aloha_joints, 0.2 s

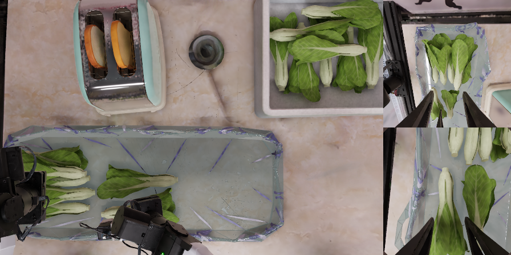R joints 66 123 93 -36 -6 -30, 189 165 57, 7 42 -90, 99 10 12, 57. L joints 8 88 80 -82 -11 -82, 255 374 174, -1 20 -98, 100 1 -1, 55. Camera 366 10 953, 4 3 -100, 0 -100 -3
[0.139, 1.528, 1.399, -1.430, -0.188, -1.428, 0.59, 1.153, 2.138, 1.631, -0.635, -0.106, -0.522, 0.61]

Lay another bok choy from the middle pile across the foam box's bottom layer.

[0.139, 1.528, 1.399, -1.430, -0.188, -1.428, 0.59, 1.172, 2.225, 1.667, -0.555, -0.096, -0.502, 0.61]
